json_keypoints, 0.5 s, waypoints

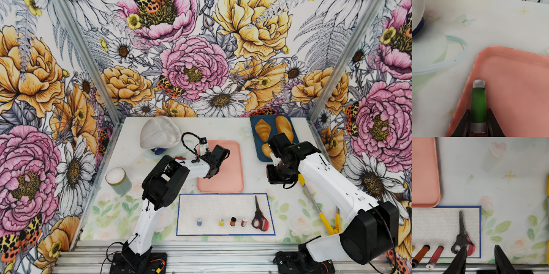R 260 -219 150, 17 0 -99, -1 -100 0, 33. L 467 68 20, 75 22 -62, 28 -96 0, 20. Camera -131 53 886, 65 0 -76, 0 -100 -1
{"right": {"points": [239.9, -219.0, 267.9, 260.6, -192.5, 149.7, 260.3, -245.6, 149.7]}, "left": {"points": [376.9, 42.2, 94.6, 472.9, 49.1, 20.2, 461.9, 87.6, 20.4]}}

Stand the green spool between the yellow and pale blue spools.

{"right": {"points": [239.9, -219.1, 268.1, 260.7, -192.3, 149.9, 260.5, -246.0, 149.9]}, "left": {"points": [377.3, 41.5, 93.5, 472.7, 51.5, 19.6, 463.8, 82.9, 19.5]}}
